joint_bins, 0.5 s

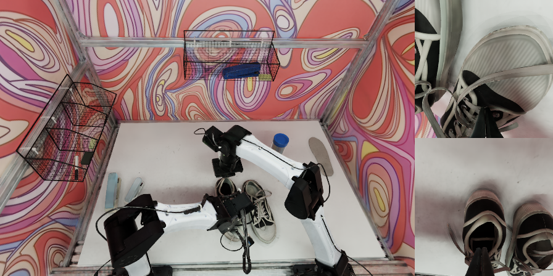R joints 45 130 126 -83 3 36, 321 12 133, 9 1 -100, 16 -99 1, 0. L joints -65 95 55 -27 -15 83, 195 -2 58, 40 -22 -89, -51 76 -41, 0. Camera -132 95 884, 65 -2 -76, -2 -100 0

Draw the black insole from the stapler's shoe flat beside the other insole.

123 145 127 125 112 123 0 129 129 130 126 129 128 0
